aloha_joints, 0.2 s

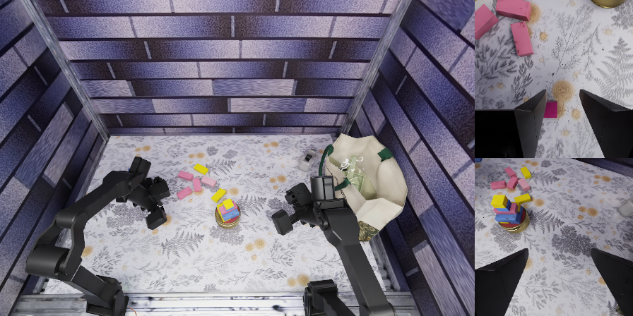R joints 5 55 49 -48 -16 -19, 249 -235 173, 54 33 -78, 50 -87 -2, 82. L joints -10 91 62 -49 16 52, 301 205 74, 13 -30 -94, -90 -44 1, 43. Camera -129 -65 888, 64 0 -77, -1 -100 0
[-0.175, 1.596, 1.077, -0.858, 0.276, 0.911, 0.50, 0.092, 0.955, 0.856, -0.840, -0.276, -0.334, 0.95]

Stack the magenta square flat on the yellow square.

[-0.034, 1.615, 1.021, -0.828, 0.300, 1.067, 0.50, 0.092, 0.955, 0.856, -0.840, -0.276, -0.334, 0.95]
